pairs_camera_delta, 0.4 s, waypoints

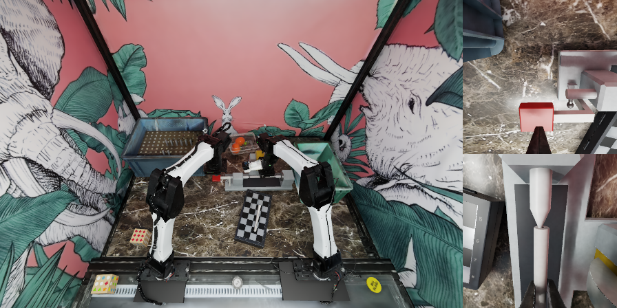R 155 110 947, -12 65 75, -2 -75 66, 11. L -70 93 891, 0 53 85, 100 -1 1, 0. Camera 879, 0 -64 -77

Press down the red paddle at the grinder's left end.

R: position x=-2 y=-1 z=+1 rotation rx=+0.7 ry=-0.3 rz=+0.0 grip=+23 | L: position x=+0 y=-26 z=-31 rotation rx=+0.0 ry=-0.5 rz=-0.4 grip=+13
